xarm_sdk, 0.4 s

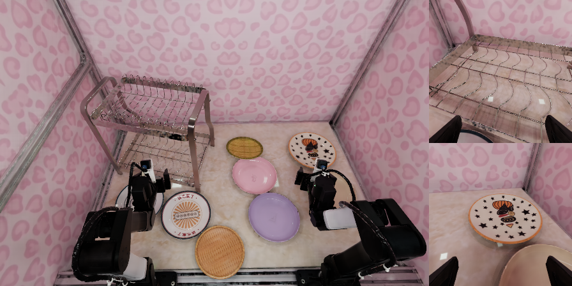R 375 -335 103, 92 -27 -28, -26 -96 6, 94. L 381 317 107, 95 4 -32, 5 -100 3, 94. Camera -116 64 895, 64 0 -77, -1 -100 -1
right.set_servo_cartesian([374.9, -335.1, 103.2, 167.3, -73.4, -3.1])
right.set_gripper_position(850)
left.set_servo_cartesian([381.1, 316.6, 107.5, 175.5, -71.0, 7.1])
left.set_gripper_position(850)

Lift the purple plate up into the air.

right.set_servo_cartesian([353.2, -329.7, 89.0, 181.0, -61.3, -13.1])
right.set_gripper_position(524)
